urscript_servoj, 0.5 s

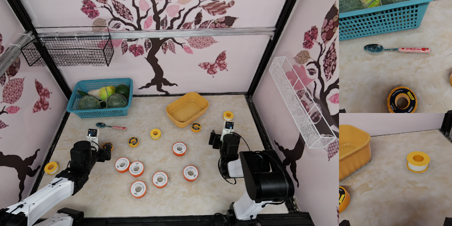R joints 2 92 20 52 9 6, 385 -320 96, 93 -14 -34, -16 -99 -4, 88. L joints -12 62 19 13 -12 1, 325 267 125, 88 1 -48, -6 -99 -13, 88. Camera -131 -61 875, 64 0 -76, -2 -100 -2
servoj([0.0270, 1.6075, 0.3405, 0.9069, 0.1632, 0.1057]) # right
rq_move(0) # right
servoj([-0.2098, 1.0866, 0.3400, 0.2314, -0.2015, 0.0233]) # left
rq_move(0) # left

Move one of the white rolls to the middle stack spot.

servoj([-0.4697, 0.9691, 0.5251, -0.4101, -0.2010, -0.0054]) # left
